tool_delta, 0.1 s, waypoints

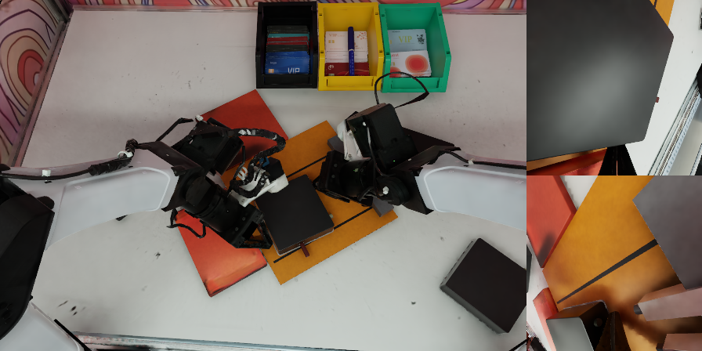R 63 675 296, -56 78 28, 79 60 -9, 0. L -32 665 188, 59 76 -26, 56 -62 -55, 0. Camera 696, -5 91 42, 100 5 0

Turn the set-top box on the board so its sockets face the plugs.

R504491500501499499500 L496500502502502501500
